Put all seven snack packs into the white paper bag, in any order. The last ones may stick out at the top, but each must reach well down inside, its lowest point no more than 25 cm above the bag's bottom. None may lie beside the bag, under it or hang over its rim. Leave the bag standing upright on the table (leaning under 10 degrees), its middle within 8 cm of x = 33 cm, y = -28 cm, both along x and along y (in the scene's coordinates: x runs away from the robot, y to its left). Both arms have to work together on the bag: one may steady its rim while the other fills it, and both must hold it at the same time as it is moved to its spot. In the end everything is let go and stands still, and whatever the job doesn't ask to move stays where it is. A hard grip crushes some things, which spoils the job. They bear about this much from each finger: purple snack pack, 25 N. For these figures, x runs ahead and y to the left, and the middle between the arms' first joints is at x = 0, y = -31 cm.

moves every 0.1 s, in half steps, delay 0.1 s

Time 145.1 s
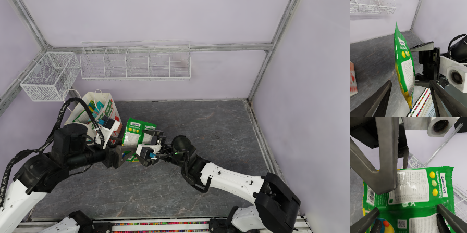C550 R462641337408496539533438571085 L459635330566551556573474437074

R497480501506500506500 L519500529502494497500
R497490501 L513500520
L509504515
R497506501 L508506513
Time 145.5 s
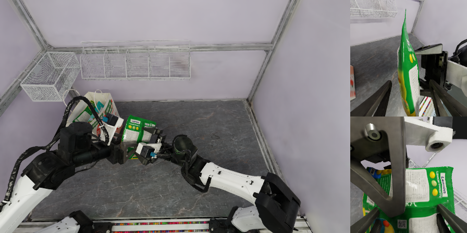C550 R462637337408491539536438569085 L461635333566548558574474438074

R497508501 L507508512497498501494
R497510501 L508508510497500501494
R497508501 L506508509497500501488
R497508501 L504504505500500500488
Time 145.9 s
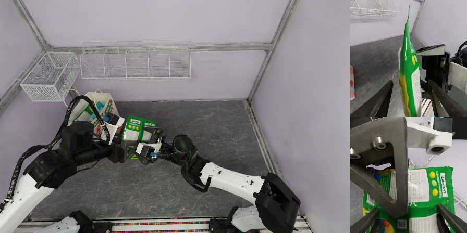C550 R462637337408490539536437569085 L462635334565549558574474439067

R497508501 L502500501500500500488
R497508501 L500500500500500500488
R497508501 L501502498500500500488
R497508501 L501502498500500500488
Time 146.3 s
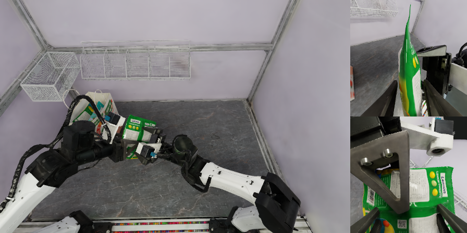C550 R462637337408490539536437569085 L462635334565549558574473439049

R497508501 L500502500500500500488
R500506500 L498500499500500500488
L498500499500500500488
L498500499500500500488
